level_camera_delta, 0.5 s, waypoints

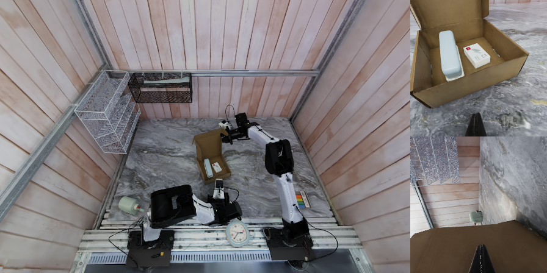R 55 749 594, -96 24 -14, 24 97 3, 0. L 60 846 345, 3 40 92, 100 2 -4, 0. Camera 878, 0 77 64, 100 1 0

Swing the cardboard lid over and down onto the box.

R500500500500500500500 L500494502503499499500
